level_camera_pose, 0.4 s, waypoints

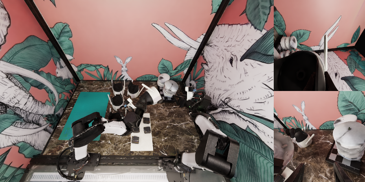R 297 591 442, -53 24 81, 83 36 43, 53. L 58 554 395, 36 -21 91, -6 -98 -20, 16. Camera 795, 1 77 64, 100 -1 0
R574648360447524581583536543053 L515639349536479591494402480016

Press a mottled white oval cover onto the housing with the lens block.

R583653365457520588587480546054 L496630338554470579528418450000
